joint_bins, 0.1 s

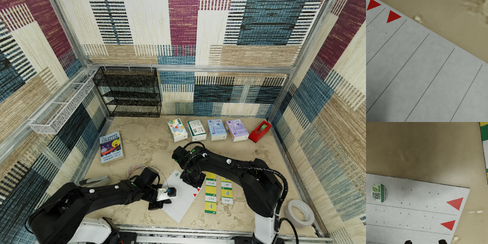R joints 51 110 83 -62 1 76, 229 -28 59, 1 0 -100, -43 -90 -1, 23. L joints -35 78 24 -8 32 47, 159 83 16, 0 -66 -75, -100 0 -1, 0. Camera -102 -1 834, 69 3 -72, 3 -100 -1

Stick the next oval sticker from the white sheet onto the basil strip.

128 137 141 125 127 131 64 128 127 127 129 128 128 0
